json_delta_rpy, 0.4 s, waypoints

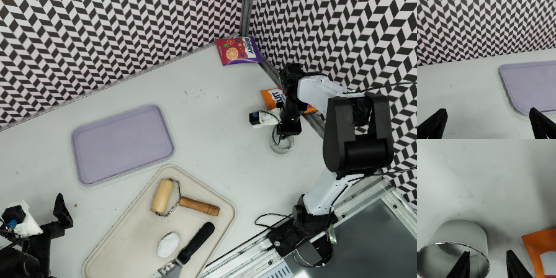R 272 -423 33, 3 -2 -100, 87 -50 3, 41. L 368 282 112, 96 -22 -16, -22 -98 -2, 93. Camera -3 -5 804, 42 -23 -88, -48 -87 -1

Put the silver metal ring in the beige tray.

{"right": {"position": {"x": 0.3, "y": 0.8, "z": -12.0}, "rotation": {"roll": 0.7, "pitch": 1.2, "yaw": 0.0}, "grip": 0.45}, "left": {"position": {"x": 0.0, "y": 0.0, "z": 0.2}}}
